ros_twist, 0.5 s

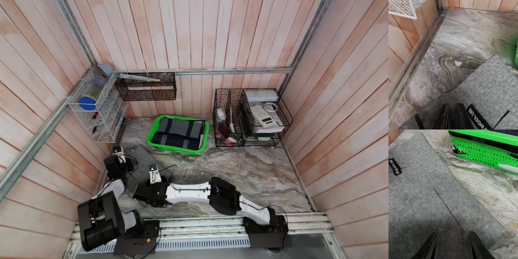R 223 222 80, 79 18 -59, 22 -98 0, 36. L 332 415 88, 82 19 -54, 23 -97 0, 9. Camera -128 28 887, 64 -1 -77, -3 -100 -1

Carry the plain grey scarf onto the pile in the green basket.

right_twist: {linear: {x: 0.002, y: 0.000, z: -0.038}, angular: {x: 0.00, y: 0.01, z: -0.01}}
right_gripper: {position: 0.036}
left_twist: {linear: {x: 0.000, y: 0.000, z: 0.000}, angular: {x: 0.00, y: 0.00, z: 0.00}}
left_gripper: {position: 0.000}
